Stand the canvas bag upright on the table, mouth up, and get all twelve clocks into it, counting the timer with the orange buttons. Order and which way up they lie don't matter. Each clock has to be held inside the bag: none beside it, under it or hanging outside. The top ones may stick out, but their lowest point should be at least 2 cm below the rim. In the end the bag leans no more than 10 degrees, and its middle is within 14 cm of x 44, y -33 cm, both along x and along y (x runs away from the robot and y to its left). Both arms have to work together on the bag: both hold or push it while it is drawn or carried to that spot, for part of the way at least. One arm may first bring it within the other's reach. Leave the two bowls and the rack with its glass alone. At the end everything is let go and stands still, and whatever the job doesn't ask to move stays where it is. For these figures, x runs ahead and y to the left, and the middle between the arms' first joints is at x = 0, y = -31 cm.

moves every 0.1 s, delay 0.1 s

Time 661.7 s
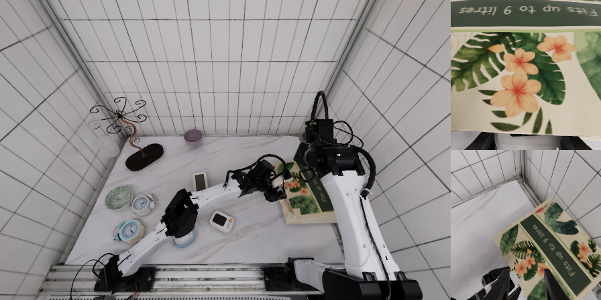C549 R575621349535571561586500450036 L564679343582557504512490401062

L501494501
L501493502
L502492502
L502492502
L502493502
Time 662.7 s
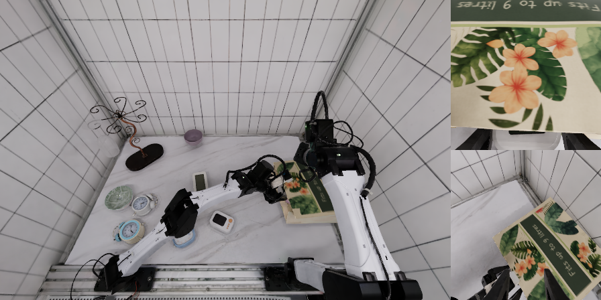C549 R575621349535571561586500450036 L562682342581559503512488401067

L483477500504500494491
L488463505507500489491
L487464503507500489495
L490467503507501489500
L493472502506501491500
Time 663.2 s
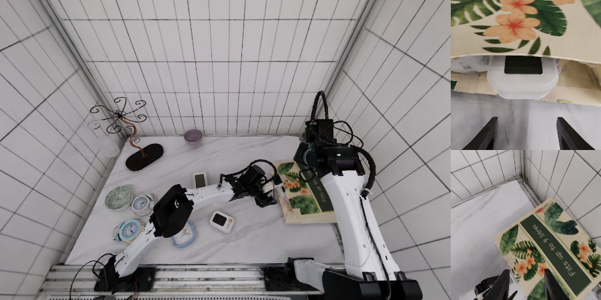C549 R575621349535571561586500450036 L554685340580560504514488402059

L494475502507500490471
L494476501508500488471
L493475501510499486485
L494472504511498484500
L497469506510498486500
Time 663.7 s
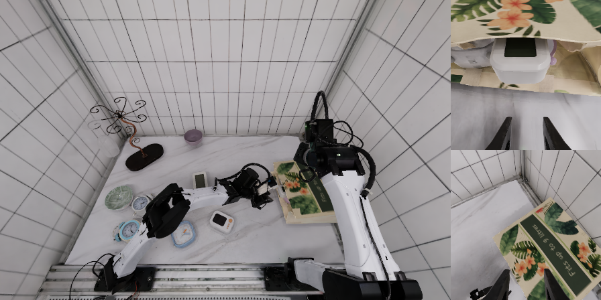C549 R575621349535571561586500450036 L550685339584554507514492401031

L500468507508498488500
L501468507507499491500
L500472505505499493500
L498476504504499495500
L497479504503499496500
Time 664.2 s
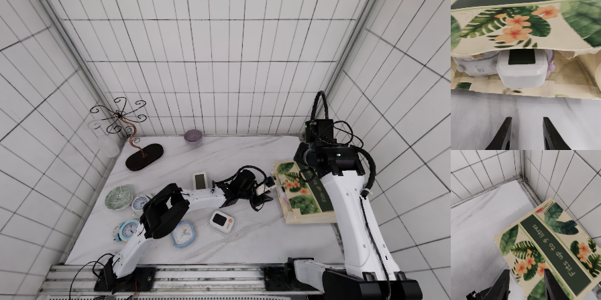C549 R575621349535571561586500450036 L550682340587547511514496401031

L498482503502499496500
L499488502502500497500
L500497500
L500504499
L499506498
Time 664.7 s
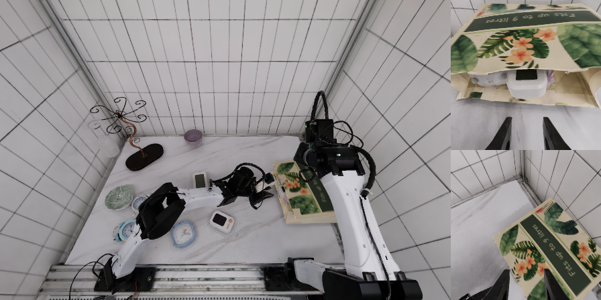C549 R575621349535571561586500450036 L550676341590543513515499401031

L499506498
L500505499
L501503499
L501502499
L501502500
L501502499
L501502499
L512502501500498497486
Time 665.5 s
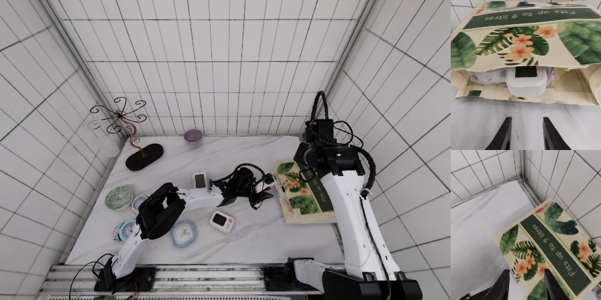C549 R575621349535571561586500449036 L550677341589543513515499401031

L523502503501495493486
L529502506501495491490
L531507506501495492500
L529510505500496494500
L526508507500496495500
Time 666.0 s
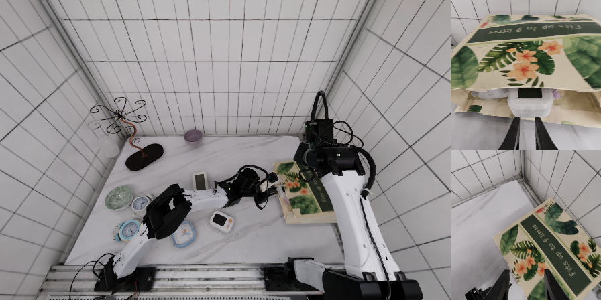C549 R575621349535571561586500449036 L557676343592536517518500402014

L525506507499496495500
L525506507499497496500
L506515497498500500515
L486524487498502504515
L486537483497503506509
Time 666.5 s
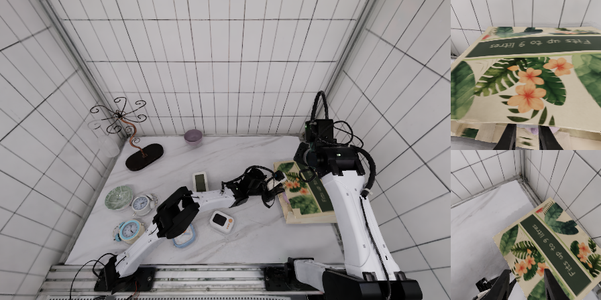C549 R575621349535571561586500449036 L563679345593532518520499402028

L497532485499503504500
L515505494502503498500
L523502497502503497500
L528506498501502498500
L526515497
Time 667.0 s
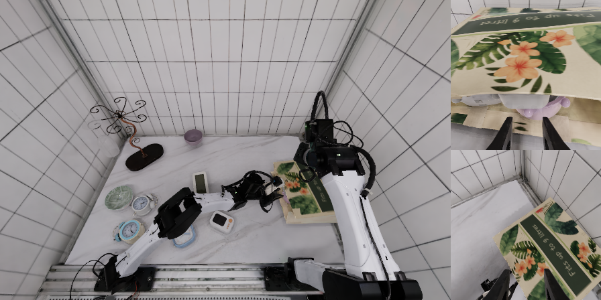C549 R575621349535571561586500449036 L565681344593532517518500402029

L524522496498502503500
L523524497497501504500
L501522494496500506500
L480520490496500508500
L462516488496500510500
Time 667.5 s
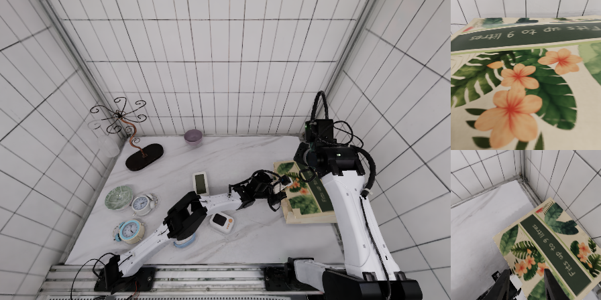C549 R575621349535571561586500449036 L570684344593533515517499401029

L459492489499501507500
L462478489500503505500
L466481488500504505500
L471485489500504505500
L481490491500504503500
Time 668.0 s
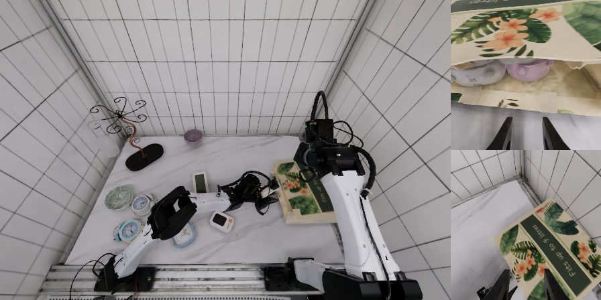C549 R575621349535571561586500449036 L555685339589543513516498401029

L485492491500504503500
L486494491500504503500
L484494491499503504500
L486491493499503503500
L487489494500503502500
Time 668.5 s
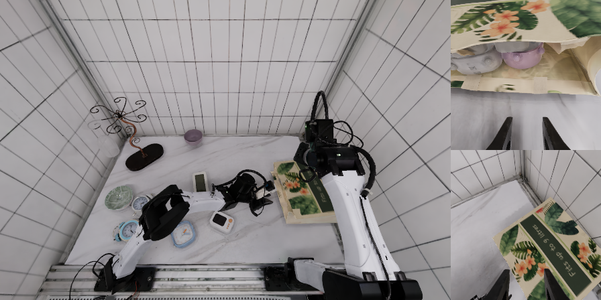C549 R575621349535571561586500449036 L549683336587548510513498401029

L488490494
L488493493499503502500
L489493493499502502500
L491493495
L493493496
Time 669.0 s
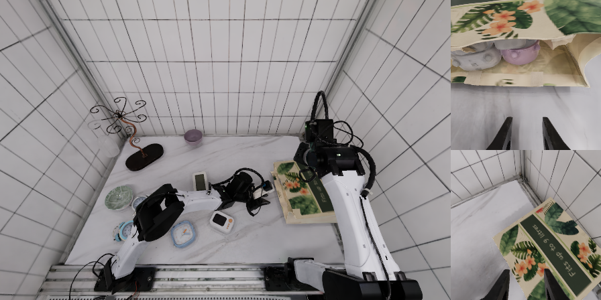C549 R575621349535571561586500449036 L546682335586550509511498401029

L495494497
L496495497
L496495497
L497494498
L499495499
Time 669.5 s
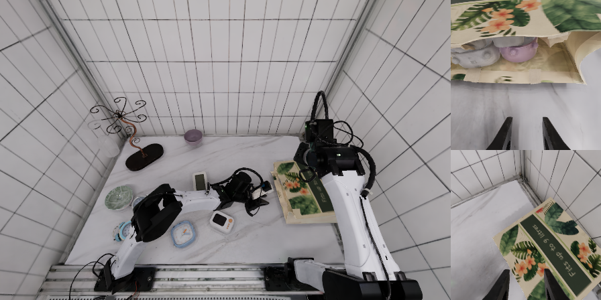C549 R575621349535571561586500449036 L545681335586550508511498401029

L499498499
hold
L500503499
hold
hold
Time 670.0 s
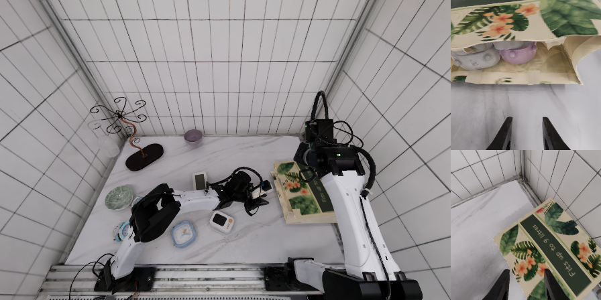C549 R575621349535571561586500449036 L544680334586550508510498401029

hold
L486501496500505501517
L471502492500509502517
L459501489501512503509
L468496492501510501500
L470495489502511500517
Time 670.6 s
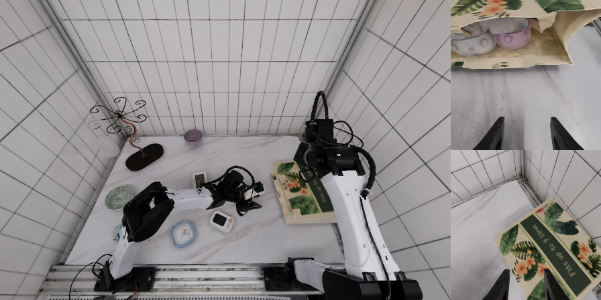C549 R575621349535571561586500449036 L535682333585553502504497400046

L468498485502513501517
L461503481501515503509
L469502487500512502500
L468501486500513502516
L465503483500514502516
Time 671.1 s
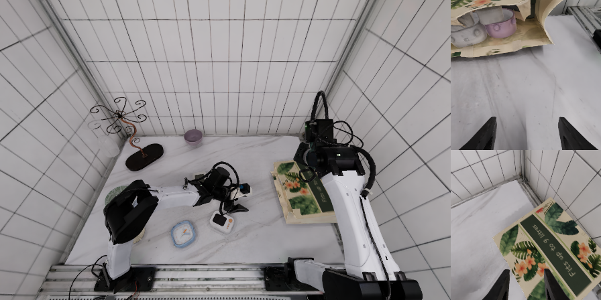C549 R575621349535571561586500449036 L521680330584554492490500400070

L458505480499516503509
L466504483499513503500
L466504482499513503507
L463505479499515503507
L457506478498515504500
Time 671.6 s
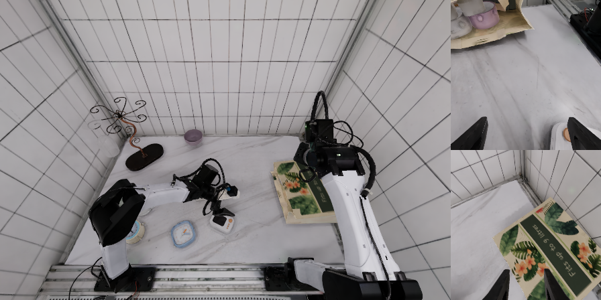C549 R575621349535571561586500449036 L507680326580557481476501403085

L463505482498513503500
L468505481497512503500
L472505480497512503500
L474505481496511503500
L477503483496509502500
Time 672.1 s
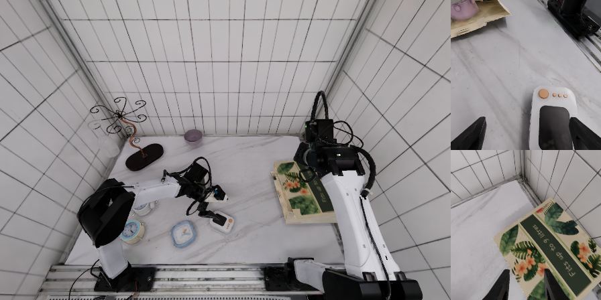C549 R575621349535571561586500449036 L495680324576559473466501406085

L481501485496508501500
L485500487497507501500
L487499488497506501500
L489499489496505500500
L489498490496504500500
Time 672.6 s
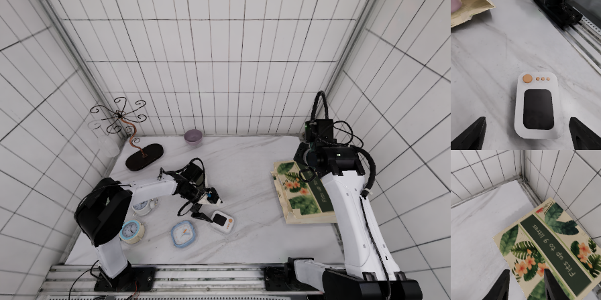C549 R575621349535571561586500449036 L489681321572561468458501409085

L489498491496504500500
L492498492496503500500
L495498492496502500500
L498497493496502500500
L498497493496501500500
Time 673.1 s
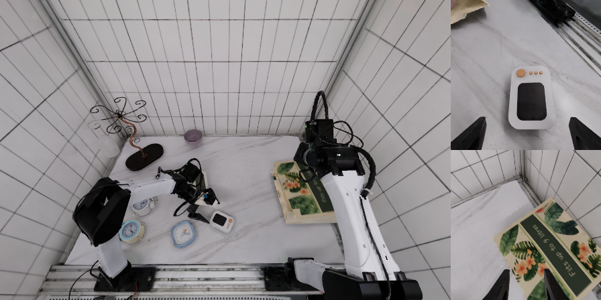C549 R575621349535571561586500449036 L486681320571561466456501410085

L498498494495501500500
L499497494495501500500
L499498495496500500500
L500498498
hold
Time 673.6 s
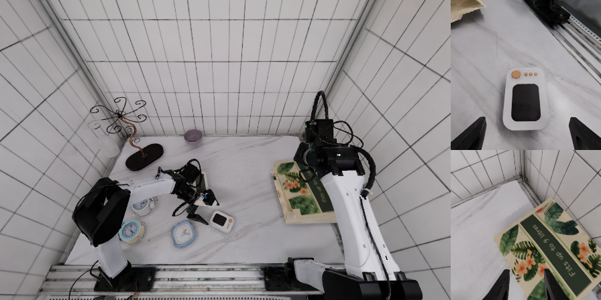C549 R575621349535571561586500449036 L485681319571560463455499411085

hold
hold
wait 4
L504514500
L509527498500498500500
L511537496
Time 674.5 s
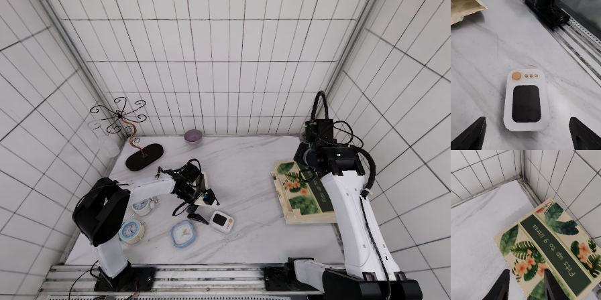C549 R575621349535571561586500449036 L486681320572559465456500410085

L511546493498498502500
L511543493
L509536495
L506526497
L502520497
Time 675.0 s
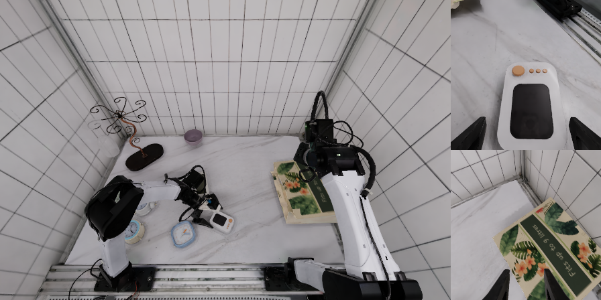C549 R575621349535571561586500449036 L490691318573559465458499409085

L500516495
L499516494
L498517493499501503460
L497517492499501503460
L497515493499500503476
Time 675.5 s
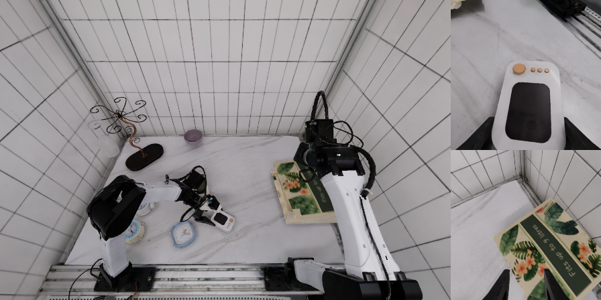C549 R575621349535571561586500449036 L491692319574558466458500409066

L497514494499500504478
L496514495499500505478
L496514496500500505478
L495514496500500505490
L495514496499500505490
